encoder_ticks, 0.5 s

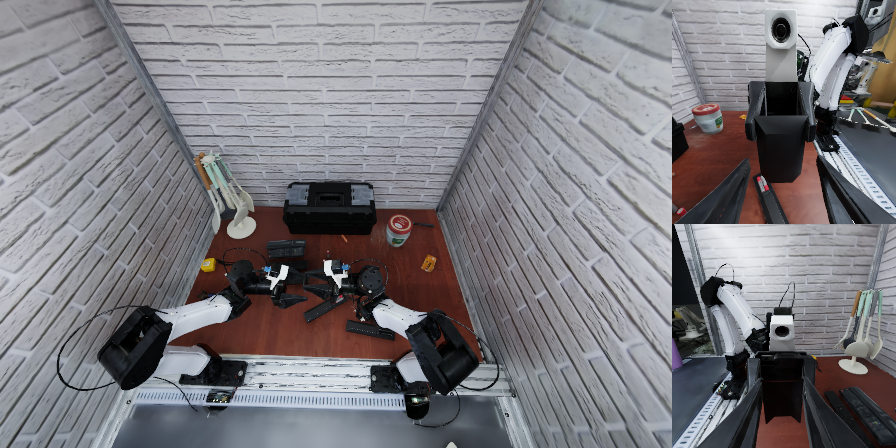R joints 34 80 28 67 -56 14, 209 -6 273, 2 99 14, 100 -1 -1, 40. L joints -29 78 29 46 60 1, 206 10 230, -1 -100 -3, -100 1 3, 70. Camera -112 -102 932, 63 2 -77, 3 -100 -1
2434,2953,2366,2812,1415,2203,40,1714,2933,2373,2571,2727,2061,70

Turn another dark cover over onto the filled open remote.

2434,2952,2366,2813,1412,2202,29,1712,2939,2383,2581,2725,2063,30
